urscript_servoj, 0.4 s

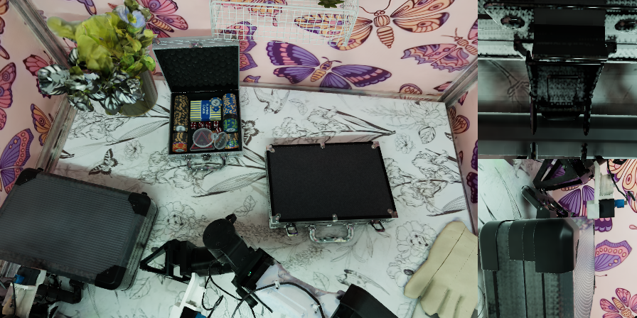R joints 55 116 56 39 -45 -99, 185 163 110, -20 95 -26, 7 27 96, 82. L joints 83 62 21 -49 27 90, 93 413 20, 46 -6 -88, -12 -99 1, 38. Camera 141 -17 775, 42 5 -91, 10 -100 -1
servoj([0.9585, 2.0314, 0.9756, 0.6753, -0.7842, -1.7338]) # right
rq_move(35) # right
servoj([1.4517, 1.0742, 0.3622, -0.8602, 0.4654, 1.5717]) # left
rq_move(153) # left

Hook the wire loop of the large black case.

servoj([0.9587, 2.0272, 0.9760, 0.6754, -0.7837, -1.7339]) # right
servoj([1.4517, 1.0742, 0.3622, -0.8602, 0.4654, 1.5699]) # left
rq_move(177) # left
